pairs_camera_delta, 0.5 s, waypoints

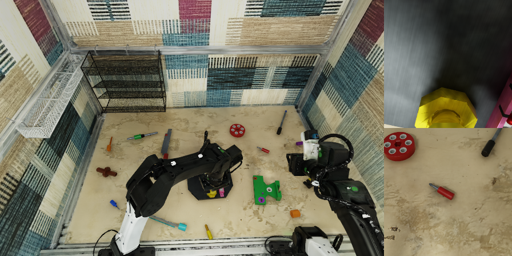R 370 100 753, -2 -23 97, 100 -1 1, 53. L 84 243 858, 0 62 78, 94 -27 21, 51. Camera 872, -1 -65 -76

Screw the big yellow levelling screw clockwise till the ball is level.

R: grip=+1 | L: position x=-1 y=+5 z=+3 rotation rx=-0.4 ry=+0.5 rz=+0.2 grip=-1
